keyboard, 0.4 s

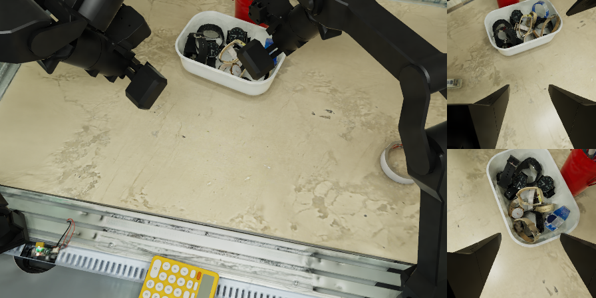R 87 573 516, -32 88 35, 74 0 67, 80. L -144 538 439, 40 83 39, 69 1 -72, 53. Camera 710, 0 89 46, 100 0 0

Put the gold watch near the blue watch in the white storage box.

R> d11 r28 s57 i4 e11 j4
